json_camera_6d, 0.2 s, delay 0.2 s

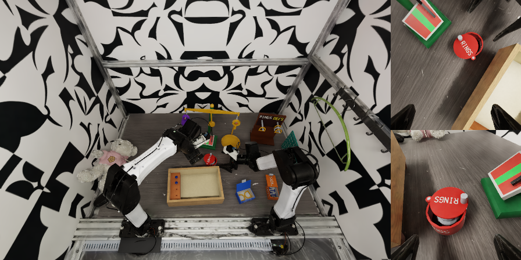R 154 168 957, -87 6 49, 29 -74 60, 87. L -8 112 835, 28 34 90, 53 73 -44, 88. Camera 903, 0 -62 -78
{"right": {"position": [0.154, 0.168, 0.957], "rotation": [-0.398, -0.665, -0.632, 0.287, -0.744, 0.603], "gripper": 0.087}, "left": {"position": [-0.008, 0.112, 0.835], "rotation": [0.800, -0.600, -0.020, 0.533, 0.726, -0.435], "gripper": 0.088}}

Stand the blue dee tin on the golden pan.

{"right": {"position": [0.183, 0.175, 0.906], "rotation": [-0.454, -0.752, -0.477, 0.409, -0.652, 0.638], "gripper": 0.071}, "left": {"position": [0.011, 0.112, 0.849], "rotation": [0.769, -0.637, 0.050, 0.592, 0.679, -0.434], "gripper": 0.089}}
